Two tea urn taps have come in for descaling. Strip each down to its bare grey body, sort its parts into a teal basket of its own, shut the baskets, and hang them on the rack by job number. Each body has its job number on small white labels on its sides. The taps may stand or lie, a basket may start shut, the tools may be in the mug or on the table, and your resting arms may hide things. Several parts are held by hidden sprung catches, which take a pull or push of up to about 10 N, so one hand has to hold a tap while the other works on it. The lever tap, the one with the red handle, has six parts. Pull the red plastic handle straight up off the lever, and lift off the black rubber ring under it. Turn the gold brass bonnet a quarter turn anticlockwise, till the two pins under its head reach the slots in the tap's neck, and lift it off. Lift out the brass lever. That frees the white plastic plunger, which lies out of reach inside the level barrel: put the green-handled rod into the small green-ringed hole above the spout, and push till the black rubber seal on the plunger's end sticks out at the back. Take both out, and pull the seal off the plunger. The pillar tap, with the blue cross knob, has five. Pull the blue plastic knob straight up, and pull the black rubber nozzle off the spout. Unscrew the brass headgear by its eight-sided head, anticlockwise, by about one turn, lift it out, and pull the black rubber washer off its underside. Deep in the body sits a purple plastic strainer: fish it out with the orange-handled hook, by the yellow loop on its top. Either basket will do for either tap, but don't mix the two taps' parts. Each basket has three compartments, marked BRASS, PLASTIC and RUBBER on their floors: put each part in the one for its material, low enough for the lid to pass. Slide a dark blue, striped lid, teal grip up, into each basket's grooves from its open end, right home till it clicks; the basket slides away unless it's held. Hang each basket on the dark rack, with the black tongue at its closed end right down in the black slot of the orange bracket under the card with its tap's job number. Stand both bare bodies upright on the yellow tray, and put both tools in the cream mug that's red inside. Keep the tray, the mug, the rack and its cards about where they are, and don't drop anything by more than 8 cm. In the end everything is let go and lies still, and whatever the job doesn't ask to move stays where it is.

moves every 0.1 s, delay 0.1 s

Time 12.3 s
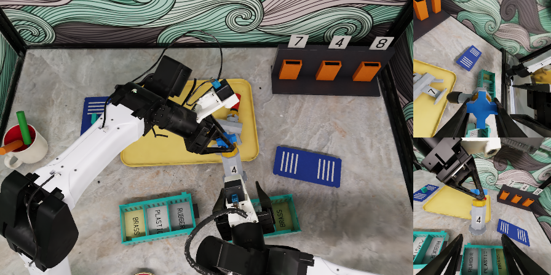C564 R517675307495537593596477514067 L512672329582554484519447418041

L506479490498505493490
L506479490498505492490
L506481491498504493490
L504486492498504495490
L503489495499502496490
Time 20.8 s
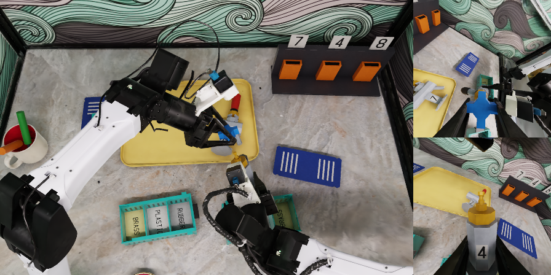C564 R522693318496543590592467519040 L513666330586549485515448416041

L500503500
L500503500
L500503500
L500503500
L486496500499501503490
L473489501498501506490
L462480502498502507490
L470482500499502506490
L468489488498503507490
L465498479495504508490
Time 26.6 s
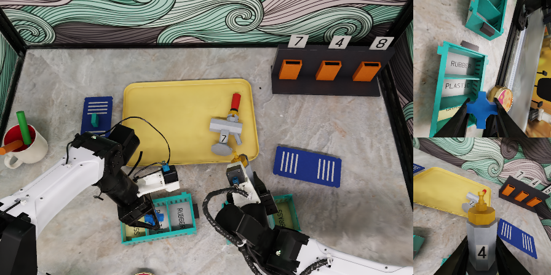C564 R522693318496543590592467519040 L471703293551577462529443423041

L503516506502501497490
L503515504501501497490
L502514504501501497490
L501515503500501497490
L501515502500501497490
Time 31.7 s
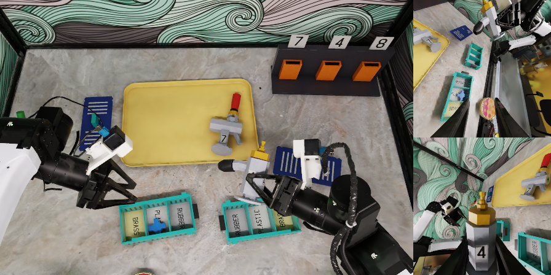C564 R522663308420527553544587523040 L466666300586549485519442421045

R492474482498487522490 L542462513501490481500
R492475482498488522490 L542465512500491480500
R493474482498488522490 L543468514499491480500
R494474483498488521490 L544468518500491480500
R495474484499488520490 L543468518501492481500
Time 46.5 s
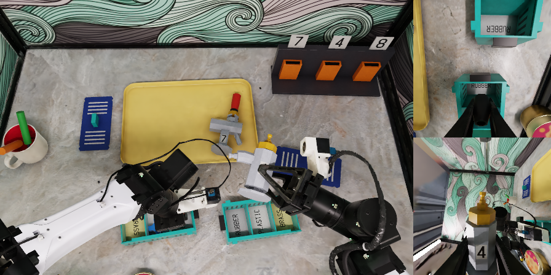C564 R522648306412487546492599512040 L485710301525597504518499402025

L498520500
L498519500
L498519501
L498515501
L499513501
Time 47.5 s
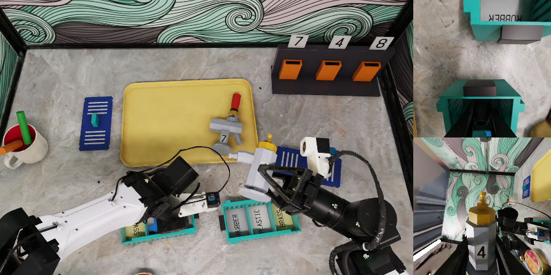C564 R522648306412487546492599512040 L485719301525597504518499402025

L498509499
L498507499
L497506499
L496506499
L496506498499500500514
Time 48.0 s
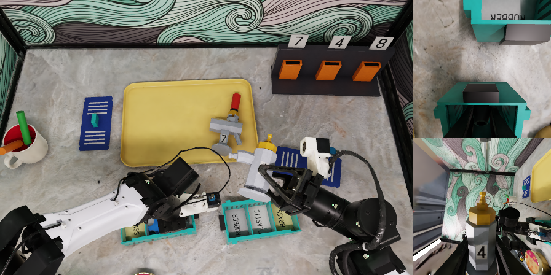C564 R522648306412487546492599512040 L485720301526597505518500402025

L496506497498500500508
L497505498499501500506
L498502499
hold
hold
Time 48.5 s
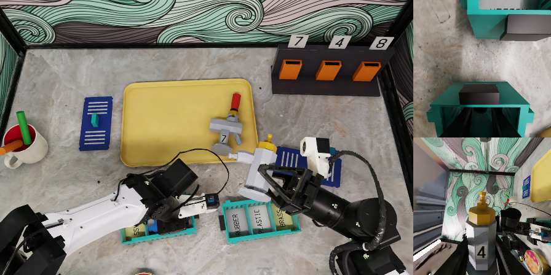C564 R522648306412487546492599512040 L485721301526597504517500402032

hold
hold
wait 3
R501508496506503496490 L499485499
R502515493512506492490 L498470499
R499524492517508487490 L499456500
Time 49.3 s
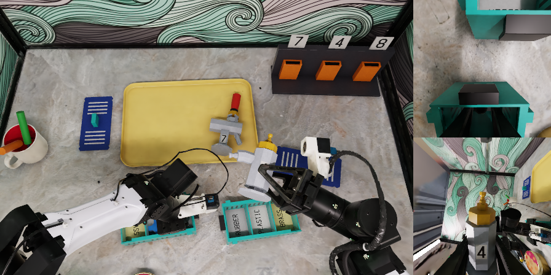C564 R522647305413486547492598516040 L484721300525597503517498401032

R496536494518509484490 L502446503
R493542501515510482490 L500445510503503495521
R493541505514510482490 L495450514503506493521
R495534506513509484490 L492458515503508492511
R494531507513508485490 L495457515504511491500
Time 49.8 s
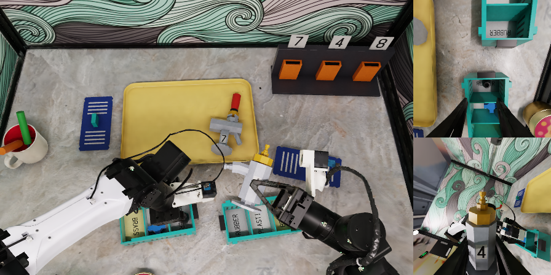C564 R520654302414487550508592537040 L483704304529596505515500401052

R493529506514507485490 L498454516505513489500
R492526504514506486490 L500454515506513488500
R492523504515506486490 L500451516506513487500
R493523504516506486490 L500451515506514487500
R494518503516505487490 L501452514506514487500
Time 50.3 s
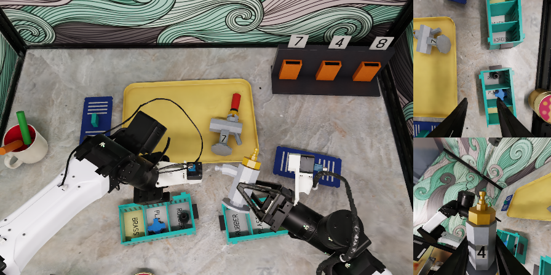C564 R516663305416495554526584548040 L479691312539592505505503400052

R493519503516505487490 L500453514506514487500
R492518503517505486490 L500455513505515487500
R492517502516505487490 L500459512504514488500
R492518503517505485490 L503472506502511491500
R491519504519506483490 L506485498501508494500
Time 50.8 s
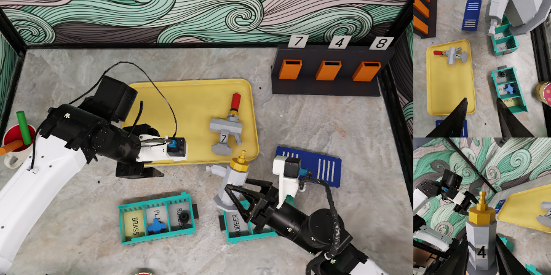C564 R511669307418499558541569560040 L476675320552585507494512401052

R489520506520506481490 L507492495500505496500
R488519507521506480490 L507493498500503497500
R489514508521506480490 L506493499500502497500
R488508509523506481490 L506493500500502497500
R486503509523506482490 L506493501500502497500
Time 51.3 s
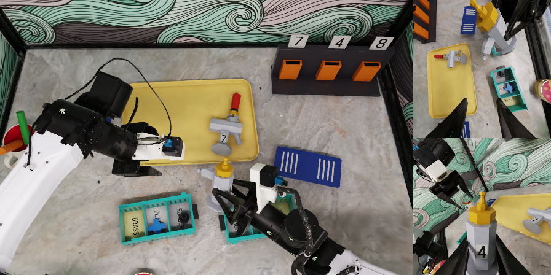C564 R506679309422508562559543568040 L476673319554584504490512401052

R485502510523505482490 L505495501
R486503510522505481490 L503497500
R487503511521506480490
R487504511521506480490
R487505511520505479490
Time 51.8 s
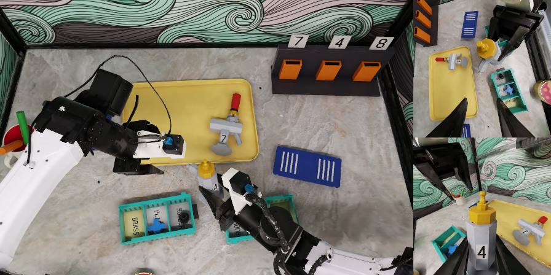C564 R499684313428512568569510572040 L477672319556583504489512401052

R487507511519505479490
R487506510518505478490
R492504506514504484490
R493504506512504485490
R495506506510504485490
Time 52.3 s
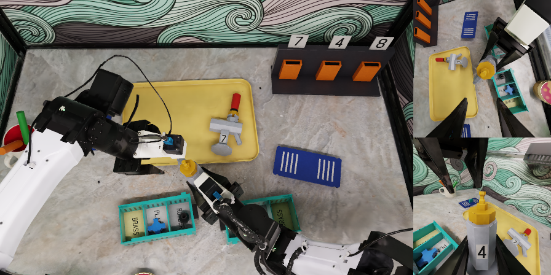C564 R493686317434514574571479567040 L477672319556583504489512401052

R493506506510503485490
R495506503507502489490
R497509502505502489490
R496510502505502489490
R494509503505501488490
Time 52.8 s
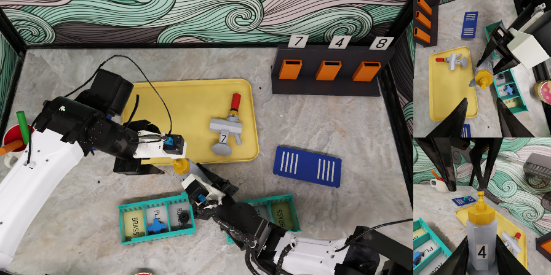C564 R491686320439514578570463561040 L477672319556583504489512401052

R494510503505501487490
R496510502504501488490
R498511500503501490490
R499511498501500492490
R500511497500500494490
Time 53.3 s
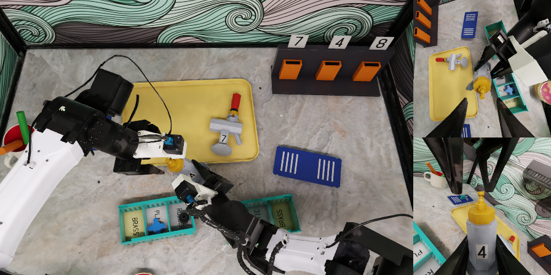C564 R489687321442514580567452557040 L477672319556583504489512401052

R500509497499500496490
R500509497499500496490
R500509497499499496490
R500508498499499497490
R501507498
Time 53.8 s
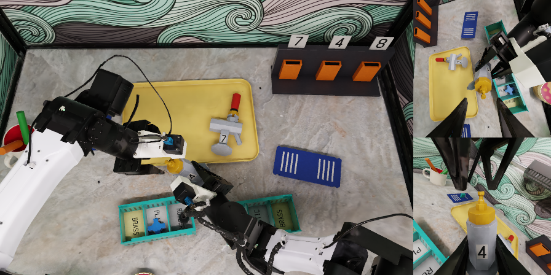C564 R489688321442515580566450556040 L477672319556583504489512401052

R501505498
R501503498
R500503498
R501503498
R501502499
R501502499
R501502499
R501502499
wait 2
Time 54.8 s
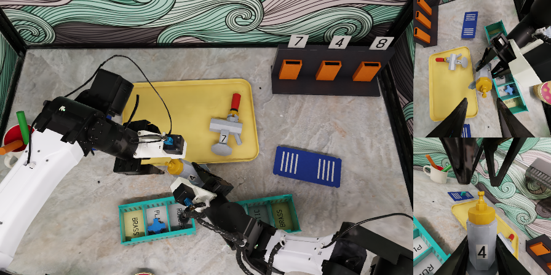C564 R489689321443516580565450557040 L477672319556583504489512401052

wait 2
L504507499500500498500
L507512498500501497500
L509517497499501496500
L507512497499501496500
L508508499500500496500
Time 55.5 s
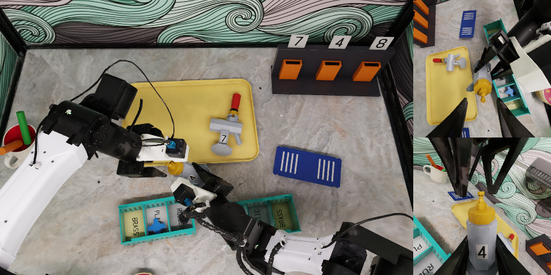C564 R489689321443516580565449557040 L479675319557582502487512401052

L508506500500500496500
L508508499
L508509498
L508510499
L508511498
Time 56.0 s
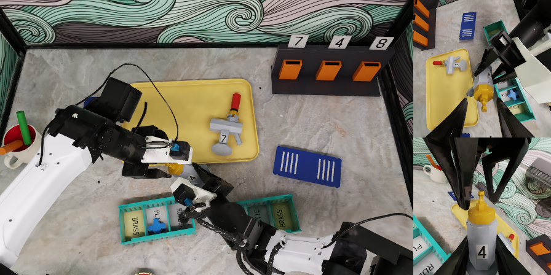C564 R489689321442516580565449557040 L481677319558581503486514402052

L506509499
L504508499
L502506499
L501506498
L501506498
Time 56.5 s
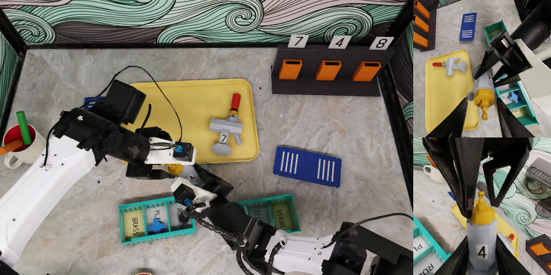C564 R489689321442516580565449557040 L482678319559581503486514402052

L501506497
L501505498
L501502499
hold
hold
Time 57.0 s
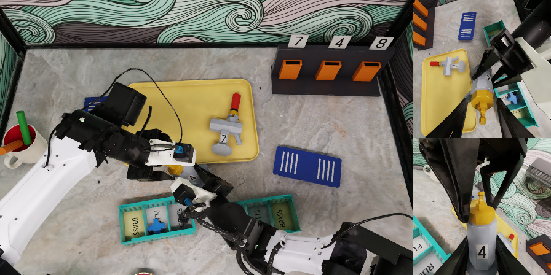C564 R489689321442516580565449557040 L483680319559581502487512402052

hold
hold
hold
L499500500500500501460
L500500500500500501460
L500500500501500501466
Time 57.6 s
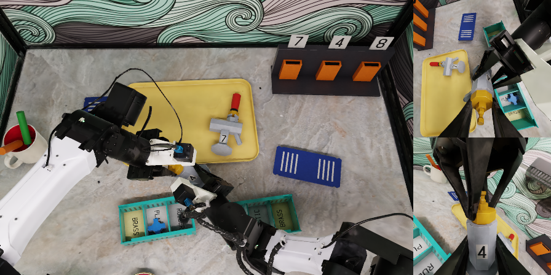C564 R489689321442516580565449557040 L483680319560580502488512401034

L500500500501500501467
L499500500501500501467
L499500500487482500490
R500500500 L499500500473464499490
L499500500462449499490
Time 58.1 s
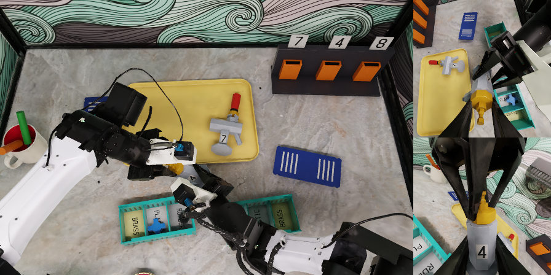C564 R489689321443517580565449557040 L483680319560580502495506400034

R500500500 L499500501457442499490
R500500501 L499500501454438499490
R500500501 L499499501453436498490
L499499501452435498490
R499500500 L499499502451435498490
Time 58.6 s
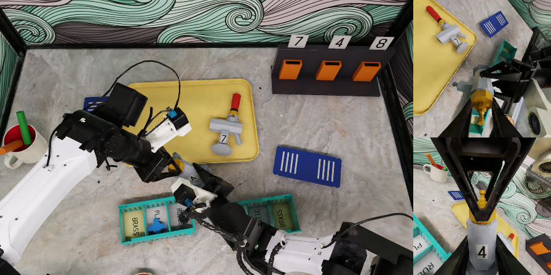C564 R489690321443517580565449557040 L483680318559580502558459429034

R499500500 L499499502451434498490
L499499502451434498490
R500499500 L499499502451434498490
L499499502452434498490
R500499500 L499499502452435498490
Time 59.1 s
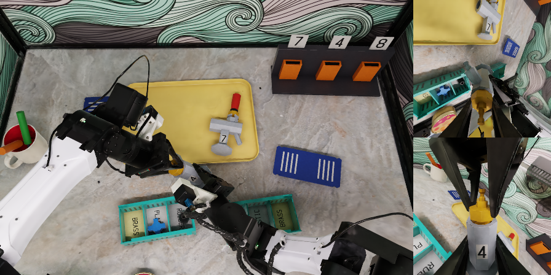C564 R489690321443517580565449557040 L483680318560580501579441520034

L499499502452435498490
R500499500 L499499502452435499490
L499499502452434499490
L499499502465452499490
L498499502479470500490
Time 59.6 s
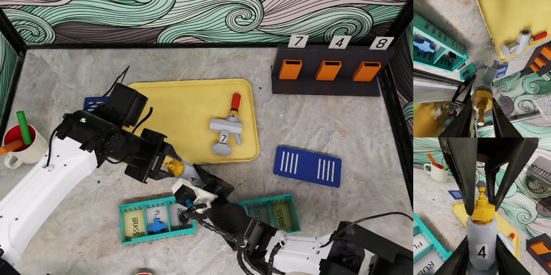C564 R489691320442517580565449557040 L483680318560580502532475591034

L498499502490484500490
L498499502495491500490
L498500502498495500520
L498500502499497501520
L498500502500498501518
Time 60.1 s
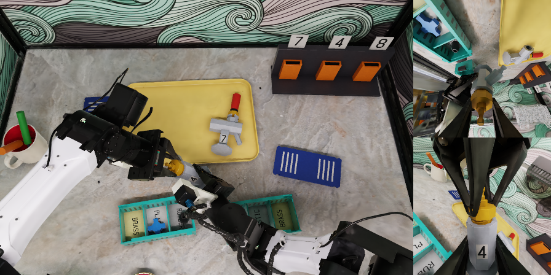C564 R489690320442516580565450557040 L483680318560580502513488598043

R501503500 L498500501
R502506501498501497490 L498500500
R503506501498501497490 L498500500
R502506501498501497490 L498500500514518501500
R502506500498501497490 L499499500528537501500
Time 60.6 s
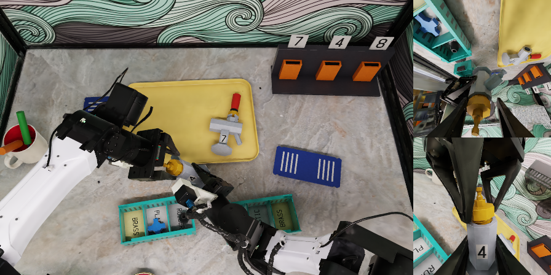C564 R489689320441514579565450557040 L483680319559580503513487598052

R501504500 L499499499539551502500
R501502500 L500499499545559502500
L500499499548563502500
R500497501 L499499499549565502500
R500496501 L499499499550566502500
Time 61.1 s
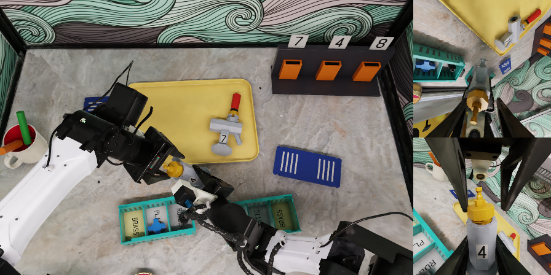C564 R489691320442518579563449558040 L483680319559580503563452561052

R500495501 L499499499551567502500
R500495500 L500499499551567502500
R500495501 L500499499551568502500
R500496501 L500499499551568502500
R500497501 L500499499551568502500
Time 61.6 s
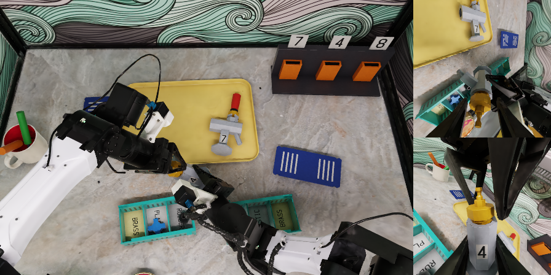C564 R489691320442518579564450558040 L483680319559580502577444469052

R500498500 L500499500552568502500
R499498501 L500499500552567502500
L500499500552568502500
L500499500552568502500
L500498501538550501500
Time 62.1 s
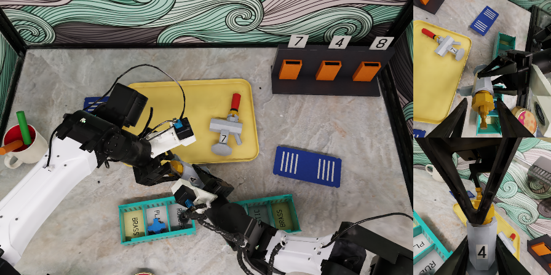C564 R489690320441517579564450558040 L483680318559581502523486404052

L501498501524532500500
L501498500513517500500
L501498500508510500500
L501498500505506499460
L500498501504504499460
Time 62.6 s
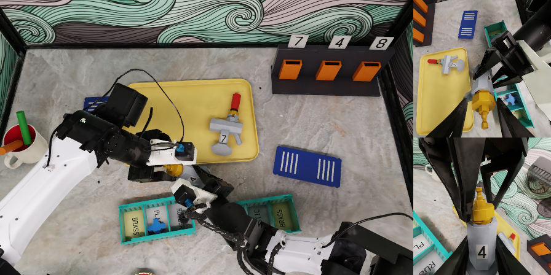C564 R489690320442517579564450558040 L483680318559581502490510401043

L501498501502502499466
L501498500501501499467
L501498500501500499467
L501498501500500499467
L501498500
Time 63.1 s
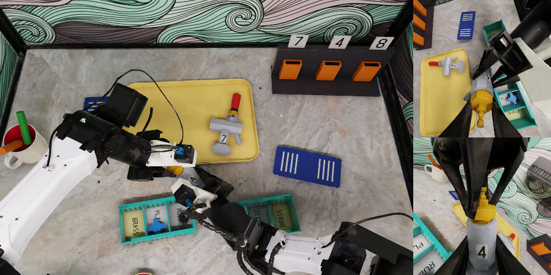C564 R489690320442517580565450558040 L483680318559581502487512402033

L501498500
L501498500
L501498500
L501498500
L501498500
L501498500
L501498500
L502498500
L501498500
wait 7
R501502499 L501500500487482499490
R501502500 L501500500473464499490
R501502500 L501500500462449498490
R501502499 L500500501456441498490
R501503499 L500500501454438498490
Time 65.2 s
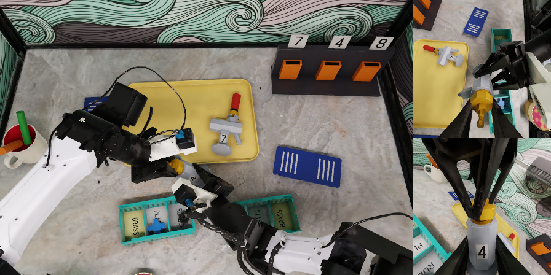C564 R489690321442517580565450557040 L483680318559581502518489402033

R501503499 L500500501452436498490
R501503499 L500501501451435498490
R501503499 L500501501451434498490
R501503499 L500501501450433498490
R501503498 L500501501450434498490
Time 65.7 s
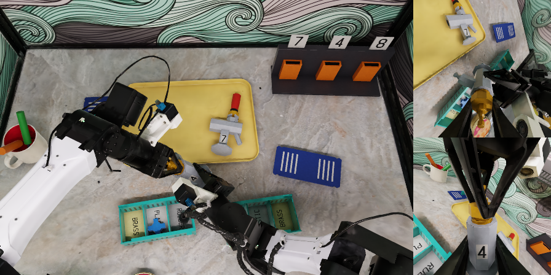C564 R490690321443517580565450557040 L483680318560580502574446461033

R501503499 L499501501451434499490
R501503499 L499501502451434499490
R501503499 L499502502451434499490
R501502499 L499502503452434500490
R501503500 L498502503452434500490
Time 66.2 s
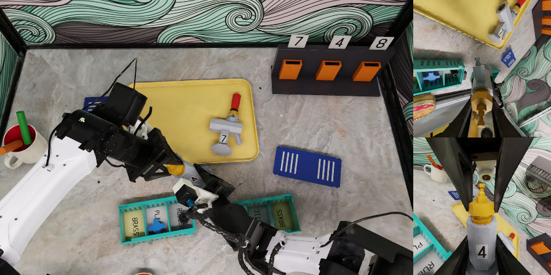C564 R490690320442516580565450557040 L483680318560580501566449555033

R501503500 L498502503452434500490
R501502500 L498502503465452500490
L498502503479469501490
L498502503490484501490
L498502502495491502490
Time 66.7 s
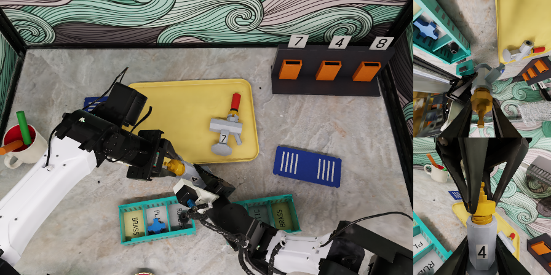C564 R490691320442516580565450558040 L483679318560580501518485597033

L495498502498495502490
L492495502499496502490
L488488502
R501503500 L486485500
R501503500 L485485500
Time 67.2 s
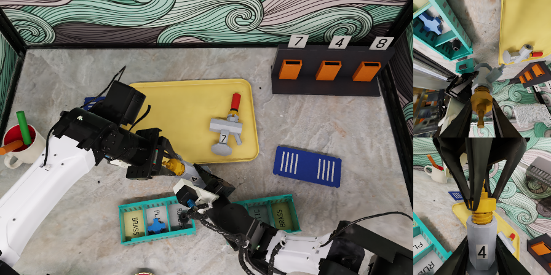C564 R490690320442516580565450558040 L482677318560580501513488598033

R501503500 L485488498
R501503500 L487490498
R501503500 L488492497
R501502500 L488495494500502503490
L488496493499502503490
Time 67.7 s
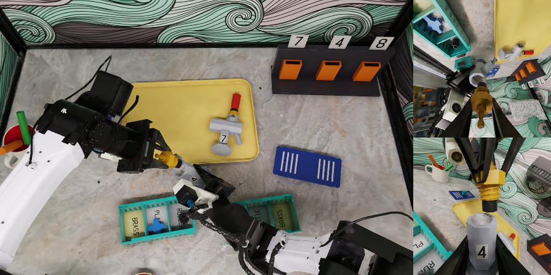C564 R490691320441517579564450558040 L479672319561579504511487599033

L488496494499502503490
L489496494
L491499494499501503490
L493502494499501503490
L494503494499501503490
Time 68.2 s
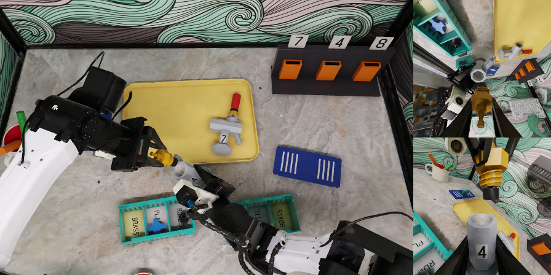C564 R490691320442517579564450558040 L477669319561579503511487598033

L494503495
L494503495
L494503495
L494503496
L495503497
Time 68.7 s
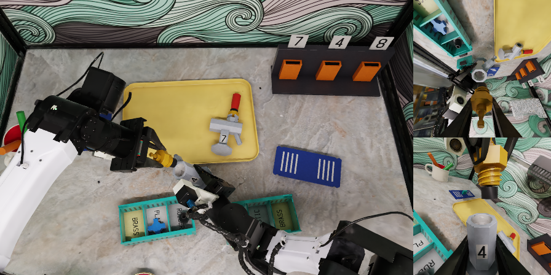C564 R490691320442517579564450558040 L477669319561579503512487598033

L497504499
L498504500
L498504500
L499503500
L499503500
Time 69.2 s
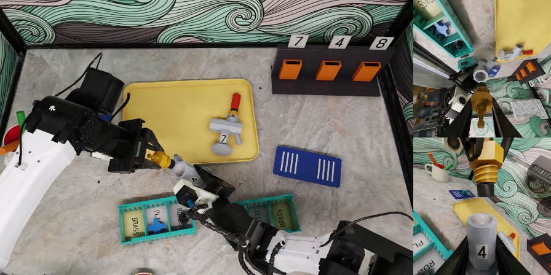C564 R490691320442517579564450558040 L476669318560580503513487598033

L500503500
L500502500
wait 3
R512501508498499503490 L501498498499500495490
R525501516496498506490 L501495496499501490490
R534501521494496509490 L502491494499501485490
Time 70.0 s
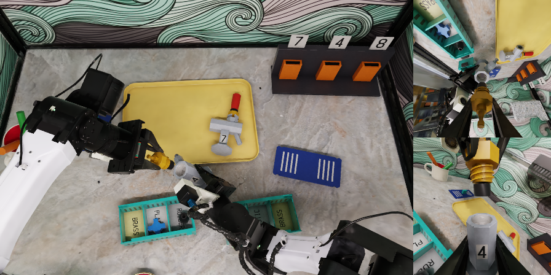C564 R492693321442519579564450558040 L475670318560580502512488599033

R524493528494494512490 L505484494501502482490
R508484531495491516490 L507480494502503480490
R496481532496488517490 L509479495502504479490
R483483535496488517490 L508480495502504479490
R473488535495488515490 L508480494501504479490
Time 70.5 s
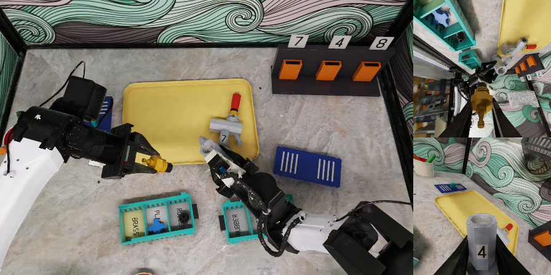C564 R504696336442522579570464562040 L474668316573569501510488599033

R468490533495488514490 L508480493502504479490
R465492531495489514490 L508478493502504478490
R464496530493490513490 L508478493502504478490
R463500529492491512490 L508477494502503478490
R462502527492491511490 L507480496502503483490
